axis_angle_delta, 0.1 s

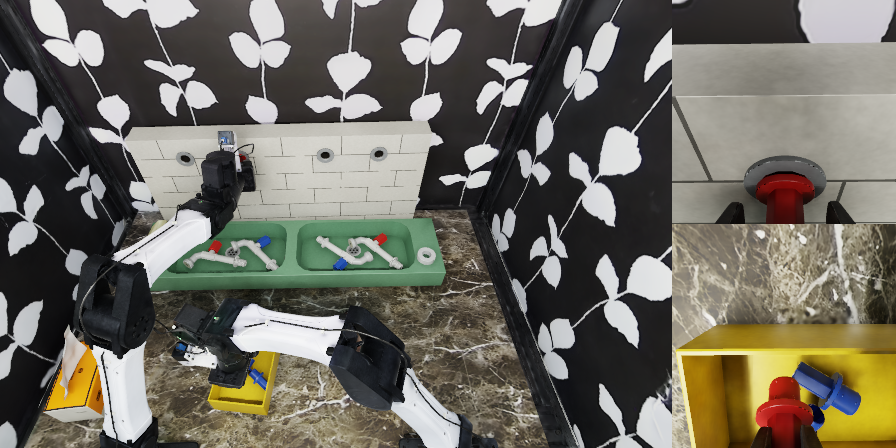R 154 142 86, 3 17 -98, 99 -13 1, 18. L 600 163 293, 97 3 -23, 3 -100 0, 44. Camera -143 -71 889, 67 -1 -74, -1 -100 0

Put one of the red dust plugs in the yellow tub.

right position: -0.2 -0.5 -1.5; rotation: -0.78 0.56 0.28 1.9; gripper: 0.0
left position: 0.0 0.0 0.0; rotation: -0.49 -0.05 0.87 0.1; gripper: 4.4
